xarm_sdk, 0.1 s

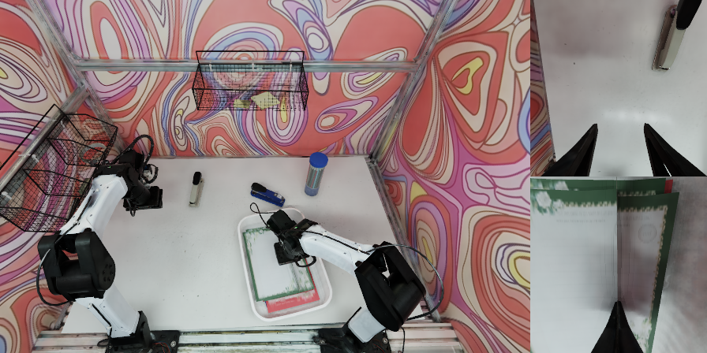R 246 -129 39, 19 3 -98, 22 -98 1, 1. L 386 338 143, 24 3 -97, 9 -100 -1, 61. Camera -99 -41 883, 64 -1 -77, -1 -100 0
right.set_servo_cartesian([246.0, -129.1, 39.3, 179.4, -11.0, 12.8])
right.set_gripper_position(6)
left.set_servo_cartesian([386.3, 337.9, 143.0, -179.4, -14.3, 4.8])
left.set_gripper_position(565)

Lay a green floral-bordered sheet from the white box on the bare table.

right.set_servo_cartesian([238.1, -135.0, 88.3, 181.5, -8.8, 13.4])
right.set_gripper_position(0)
left.set_gripper_position(557)
